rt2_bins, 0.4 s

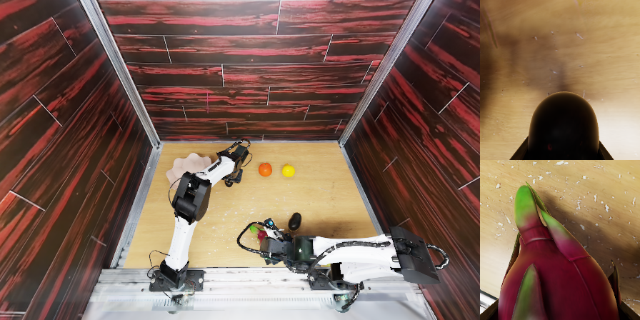R 111 -69 75, 44 19 -88, 43 -90 2, 79. L 442 111 57, 31 13 -94, -15 -97 -19, 47. Camera -112 64 897, 63 0 -78, -1 -100 0

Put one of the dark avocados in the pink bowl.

0 128 128 129 128 128 128 50 129 128 128 127 128 128 141
